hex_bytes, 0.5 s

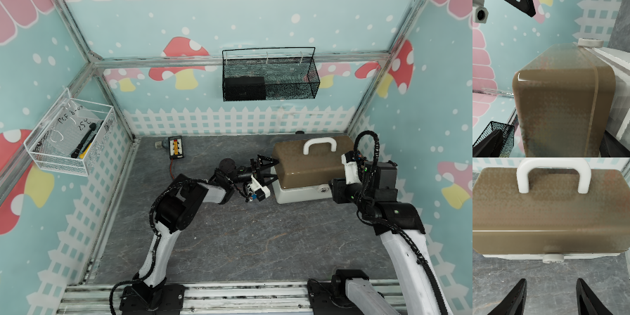R 323 619 388, -7 65 75, 100 0 9, 45. L 142 696 493, 99 -13 10, 13 99 -5, 91. Camera 884, 0 78 62, 100 1 0

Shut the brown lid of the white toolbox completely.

80080080080080080080980F7BA61C7FB80E7F9001
